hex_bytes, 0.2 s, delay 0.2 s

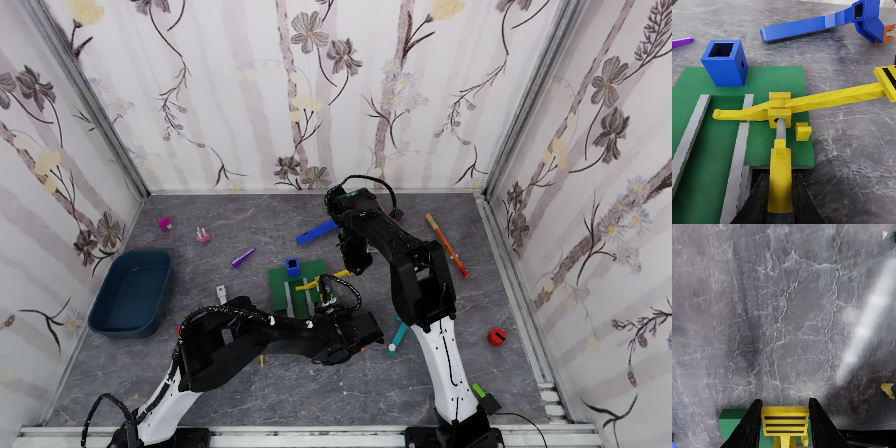R 50 827 538, 8 100 2, 23 0 -97, 31. L -32 872 445, -19 52 83, 97 0 23, 14. Camera 903, 0 77 64, 100 0 0

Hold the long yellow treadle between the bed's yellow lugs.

800800800800800800FFF8287F682C8048147EDFFF
